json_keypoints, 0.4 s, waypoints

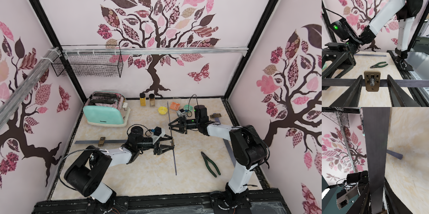R 350 -24 166, 2 98 -20, -3 -20 -98, 27. L 231 -10 191, 2 -100 -7, -100 -3 7, 50. Camera -147 64 889, 67 -3 -74, -3 -100 2
{"right": {"points": [347.4, -141.9, 190.0, 350.6, -19.7, 188.9, 349.1, -29.0, 143.2]}, "left": {"points": [228.0, 109.4, 199.6, 196.0, -11.3, 193.4, 265.5, -9.3, 188.6]}}

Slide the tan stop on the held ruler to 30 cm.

{"right": {"points": [347.8, -140.3, 190.0, 349.1, -20.8, 175.8, 348.6, -24.7, 156.3]}, "left": {"points": [230.5, 118.2, 193.6, 200.8, -3.1, 200.1, 265.1, 0.0, 171.9]}}
